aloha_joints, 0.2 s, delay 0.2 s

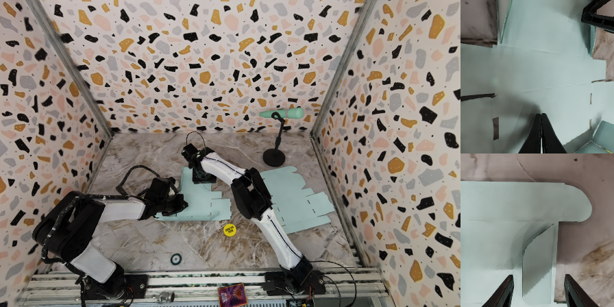R joints 42 142 124 -61 11 40, 414 19 32, 28 -2 -96, 1 -100 3, 51. L joints -26 94 36 4 16 -38, 297 107 15, 38 -50 -78, 0 -84 54, 0. Camera -142 -67 858, 66 -3 -75, -2 -100 1
[-0.456, 1.647, 0.621, 0.074, 0.277, -0.666, 0.00, 0.731, 2.484, 2.171, -1.069, 0.188, 0.692, 0.55]

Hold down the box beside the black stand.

[-0.459, 1.649, 0.609, 0.049, 0.280, -0.661, 0.00, 0.746, 2.524, 2.187, -1.075, 0.263, 0.702, 0.56]
